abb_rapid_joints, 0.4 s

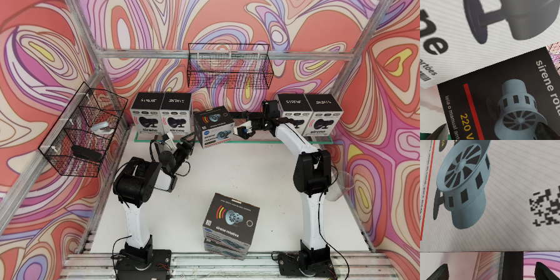R joints 13 130 116 -26 -51 -96, 533 -45 206, 30 86 -41, 55 20 81, 73. L joints -14 112 41 83 17 -76, 461 147 191, 85 -50 19, -30 -16 94, 73. Camera -155 54 881, 66 2 -75, 3 -100 0
T_ROB_R: MoveAbsJ [13.3,129.9,115.9,-25.6,-51.3,-95.6], vmax, fine, tool0;
T_ROB_R: g_MoveTo 73.2;
T_ROB_L: MoveAbsJ [-14.2,112.3,40.5,82.8,17.2,-76.4], vmax, fine, tool0;
T_ROB_L: g_MoveTo 72.9;

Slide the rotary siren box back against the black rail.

T_ROB_R: MoveAbsJ [17.2,105.8,97.6,-44.2,-23.5,-77.8], vmax, fine, tool0;
T_ROB_R: g_MoveTo 73.3;
T_ROB_L: MoveAbsJ [-31.2,89.4,27.9,61.6,-18.1,-49.4], vmax, fine, tool0;
T_ROB_L: g_MoveTo 78.1;
